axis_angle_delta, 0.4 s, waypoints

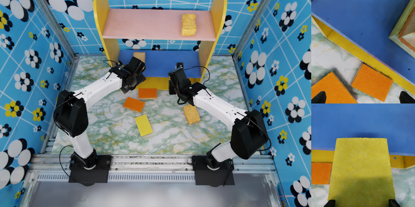R 363 -132 180, 72 2 -69, 3 -100 0, 56. L 397 106 152, 54 5 -84, 50 -82 28, 91. Camera -151 -25 899, 49 1 -87, 0 -100 0

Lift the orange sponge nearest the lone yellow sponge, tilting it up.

right position: 0.8 -1.2 0.8; rotation: -0.25 0.01 -0.97 4.2; gripper: 4.3
left position: -5.8 2.2 -7.8; rotation: -0.14 0.46 0.88 38.7; gripper: 9.2
